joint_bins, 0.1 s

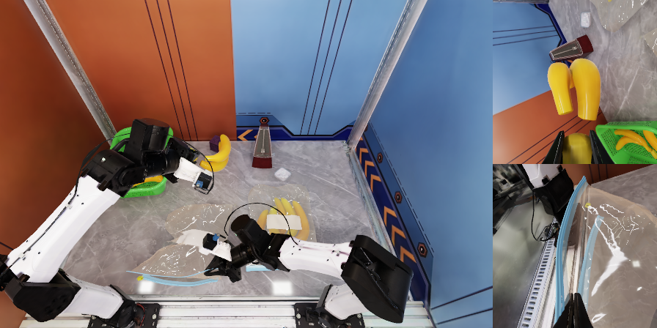R joints 57 82 36 7 -44 -6, 95 49 131, -26 85 -46, 94 11 -33, 2. L joints -33 83 98 -52 0 98, 334 86 361, 67 -43 -61, -43 45 -79, 24. Camera -132 -63 880, 65 0 -76, 0 -100 0

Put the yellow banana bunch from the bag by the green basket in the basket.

132 136 135 129 133 124 0 135 130 127 131 130 131 36
